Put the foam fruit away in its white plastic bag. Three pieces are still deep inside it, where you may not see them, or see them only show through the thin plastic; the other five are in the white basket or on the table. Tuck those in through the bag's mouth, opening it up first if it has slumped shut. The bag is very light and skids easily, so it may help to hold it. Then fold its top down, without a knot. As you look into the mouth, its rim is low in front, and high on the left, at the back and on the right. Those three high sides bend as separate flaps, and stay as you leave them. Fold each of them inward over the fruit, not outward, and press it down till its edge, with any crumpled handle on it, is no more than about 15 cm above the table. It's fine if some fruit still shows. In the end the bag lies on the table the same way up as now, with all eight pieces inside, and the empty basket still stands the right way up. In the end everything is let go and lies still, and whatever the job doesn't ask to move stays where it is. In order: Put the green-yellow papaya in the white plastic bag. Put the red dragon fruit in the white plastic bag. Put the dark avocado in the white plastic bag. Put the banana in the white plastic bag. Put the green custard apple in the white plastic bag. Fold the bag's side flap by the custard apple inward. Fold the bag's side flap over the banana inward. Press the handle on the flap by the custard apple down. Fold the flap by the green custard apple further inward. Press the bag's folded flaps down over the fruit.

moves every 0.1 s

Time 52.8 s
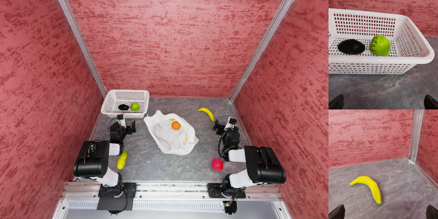C550 R601682370518512598598507481091 L437690378509530595599488495091

R500486495492500501500 L500487494494501501493
R499471490484499502500 L500474488488501502493
R496471480478499503500 L499470478485502504500
R493491471471499504500 L499478470482503504500
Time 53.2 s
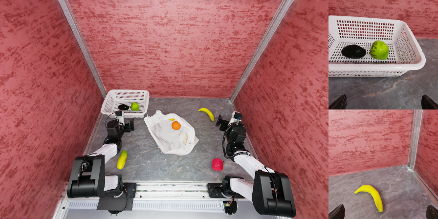C550 R600664367518513597598507481091 L437679375508533594599490495085

R490537459461499505500 L499511458475503504500
R488560452456499506500 L498530451470503504500
R489551459465499505500 L499527459476503503500
R488536460471499504500 L499519459480503503500
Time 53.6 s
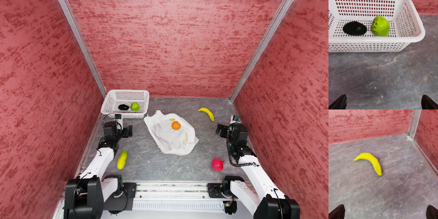C550 R597675356516546587598505480091 L437684362508554584600492495085

R488525459474500504500 L498513458482504503500
R490516465480500503500 L499507466486503503500
R491514463479501503500 L499507463485504503500
R492517459478501503500 L500508460484504503500
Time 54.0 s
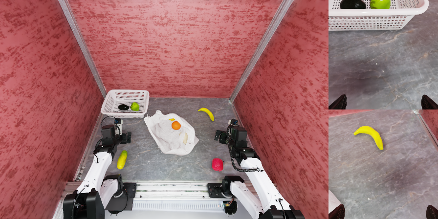C550 R594680345512564576598505481091 L436688351508566575600494495085

R493514465481501502500 L499506465486503502500
R493514461480501502500 L500505462486503502500
R492514458478501502500 L500507459484504502500
R493510465481501502500 L500505464486504502500
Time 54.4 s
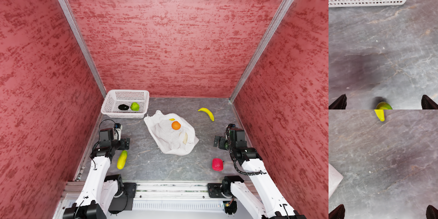C550 R590684335509578562598504481091 L435690340507576565600496494085

R493511461480502502500 L500506461486504502500
R492513458479502502500 L500507457484504502500
R493511463482501501500 L500505463487503502500
R494511462481502501500 L500504462486503502500
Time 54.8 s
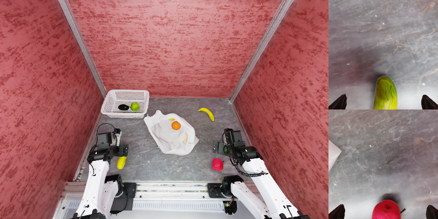C550 R587688325506588547598503481091 L434693329506584554600498492085

R495509463482502501500 L500505463486504502500
R494508464482502502500 L499504463487503502500
R496504474487501501500 L499502472490502502500
R496503477489501501500 L500500476492502502500
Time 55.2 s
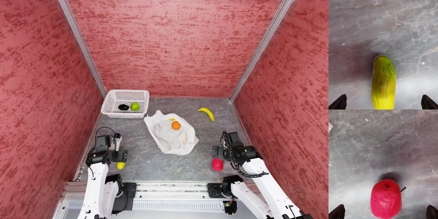C550 R585691316505594534598502480091 L434695321506589544600498490085

R495502479490501501500 L499500479493502502500
R495502480490501502500 L498499480493501502500
R496502482491501501500 L498499482494501502500
R497501484492501501500 L498498484495501502500
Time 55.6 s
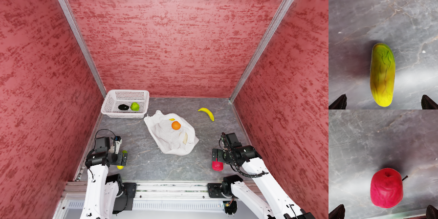C550 R584692312504596527598502480091 L434696316506592539599499489085

R496501486493500501500 L498497485495501502500
R497501486493500501500 L498497486496501502500
R497501486493500501500 L498497487496501502500
R498501487493500500500 L498496488497501502500
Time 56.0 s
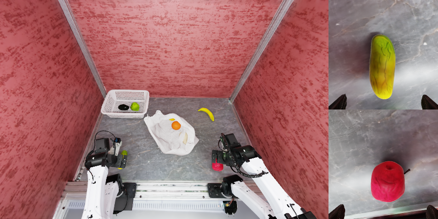C550 R583693309503597523598502480091 L433697313505593535599499488085

R498500489494500500500 L498496491497501501500
R499500492495500500500 L499495494
R500499494496500500500 L499495496
R500498495 L500495497
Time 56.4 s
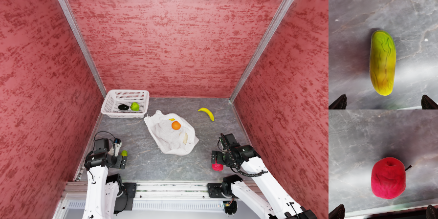C550 R583693308502598520598502480091 L433697311504594534599500488085

R500498495 L500495497
R500498496 L500495497
R500498498 L500496497
L500498498
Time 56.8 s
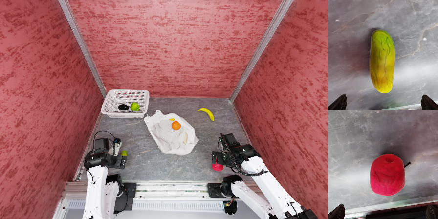C550 R583693307503598518598501480091 L433696311505594534599500488085

hold
hold
hold
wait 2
L499514505
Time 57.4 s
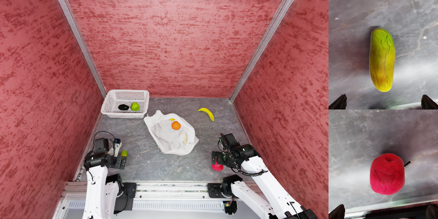C550 R583693307503598517598501480091 L433696311504594533599500488085

L499528510501499501500
L499534511
L500539512
L500536517
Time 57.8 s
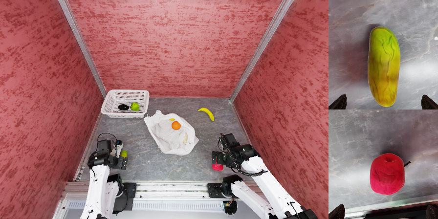C550 R583693307503598517598501480091 L433705312504595532599500488085

L501538518
L501538518503498500500
L500525515504498500500
L500513513505498500500
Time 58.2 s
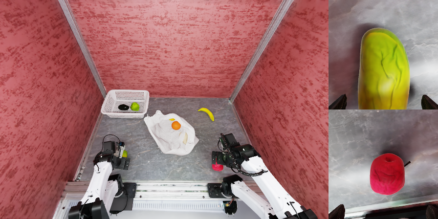C550 R583693307503598517598501480091 L433715314504595529599499488085

L500504510505499500460
L501504505503499500460
L502505500501499499460
L502506499500499499460
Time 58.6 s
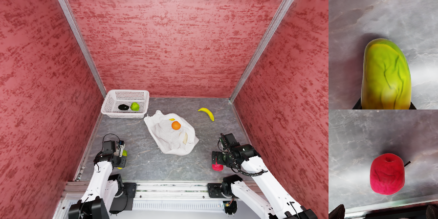C550 R583693307503598517598501480091 L433715317503594533599500489038

L502505498499500499462
L502504498499500499463
L501503498499500500463
L501502498
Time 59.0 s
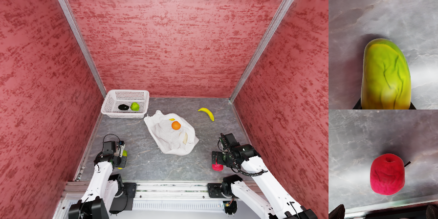C550 R583693307503598518598501480091 L433716317503594534599501489038

L501502498
L501501498
L501501498
L501501498
L502481497502507497490
L502460495505515495490
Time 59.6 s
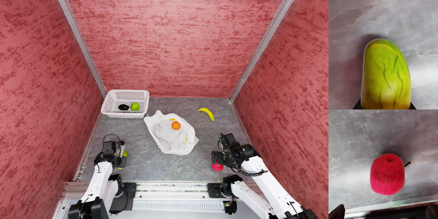C550 R583693307503598518598501480091 L433715317504594534599500488038

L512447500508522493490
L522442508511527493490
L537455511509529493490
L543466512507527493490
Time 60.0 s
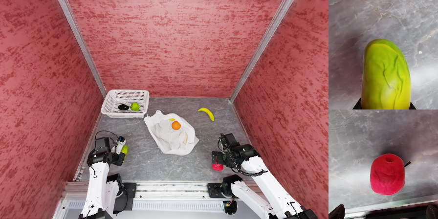C550 R583693307503598518598501480091 L438700320517590541594497467036

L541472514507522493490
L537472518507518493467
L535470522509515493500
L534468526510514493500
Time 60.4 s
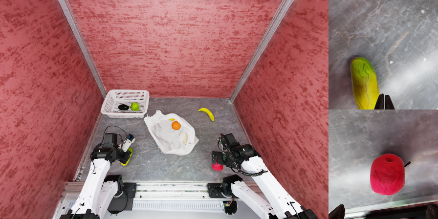C550 R583693307503598518598501480091 L450695322530587538584494447000

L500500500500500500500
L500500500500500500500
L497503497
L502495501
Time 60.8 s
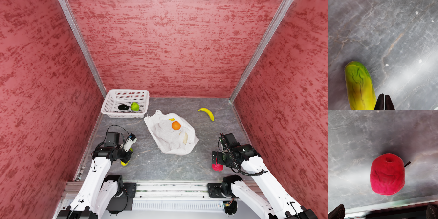C550 R583693307503598518598501480091 L451696322532588536584492446000

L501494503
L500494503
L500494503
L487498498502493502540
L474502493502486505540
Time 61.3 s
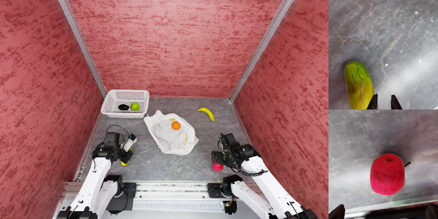C550 R583693307503598518598501480091 L450696322531587538585493447026

L463507488501481507540
L458513483499478508540
L471512486497485506538
L485508490497493504519
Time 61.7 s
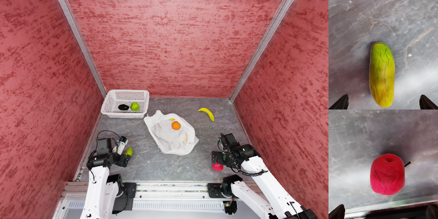C550 R583693307503598518598501480091 L439697319517588545594499467082

L495504495498499502500
L497503497
L499511501
L501520505
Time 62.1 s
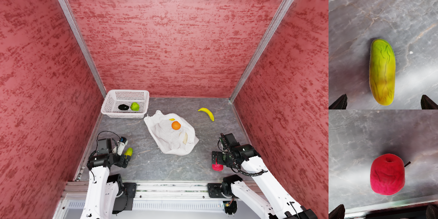C550 R583693307503598518598501480091 L439698318516588544594499467083

L502526510
L502525515
L501522520504499501500
L500521522505498501500
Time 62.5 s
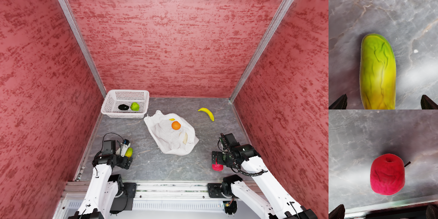C550 R583693307503598518598501480091 L440708319517590539594498465083

L500520524505498501500
L501520524506498501500
L500511521507498501500
L499502518507498501500
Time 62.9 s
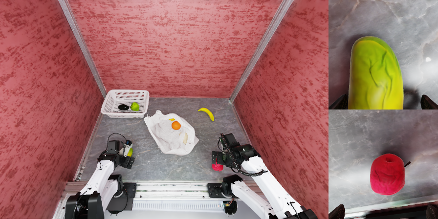C550 R583693307503598518598501480091 L442717321517592537594497465083

L497495515507498501460
L498495512505498501460
L499497508504499500460
L499497506503499500460
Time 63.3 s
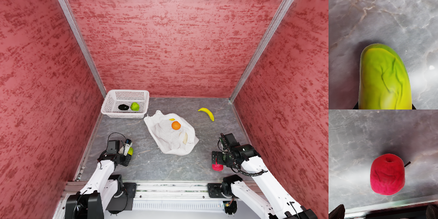C550 R583693307503598518598501480091 L441717324516590541594499466037

L499498504502499500463
L499499502501499500464
L499499501501499500464
L500500500500500500464
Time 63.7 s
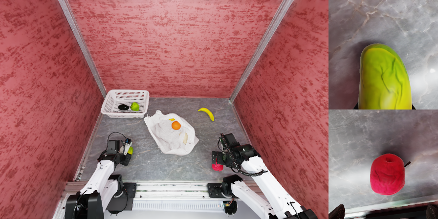C550 R583693307503598518598501480091 L441716325515589543594500466037

L500500500
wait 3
L500479497502507498490
L500458495505513496490
L511443499507519494490
L526442502507525493490
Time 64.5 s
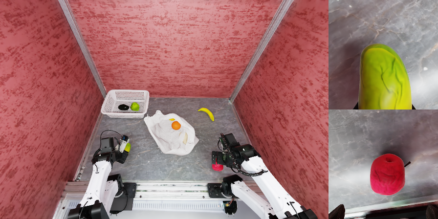C550 R583693307503598518598501480091 L439703327519585549592502461037

L546455503504528492490
L556463505502528491490
L559464511503526491490
L556461517505523491490
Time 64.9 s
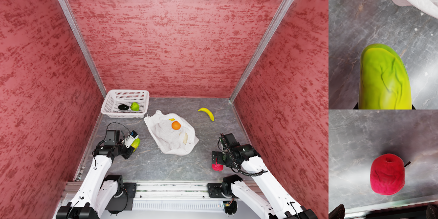C550 R583693307503598518598501480091 L455692330538582544576499435037

L555457521507521491490
L555456524508520490490
L556453526509520490490
L556453526509520489490
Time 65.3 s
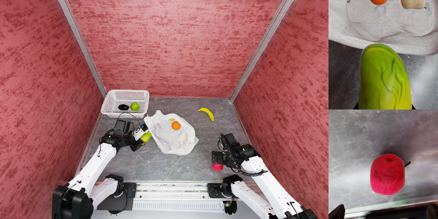C550 R583693307503598518598501480091 L471681337551577538561499420037

L540466518507515491490
L523478509505509493490
L511488502503505496490
L508490500502504497490
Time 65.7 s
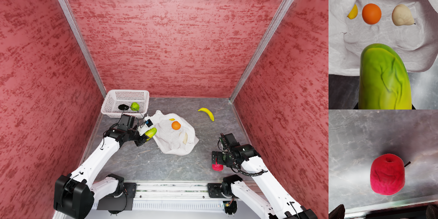C550 R583693307503598518598501480091 L477677341557574537555499416037

L507490500502504497490
L507490500502503497490
L506492500502503497490
L504495500501502498490
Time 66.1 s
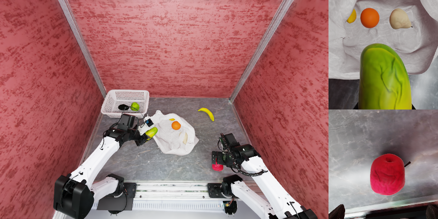C550 R583693307503598518598501480091 L479675341559572536553499415037

L502497500
L501497501
hold
hold
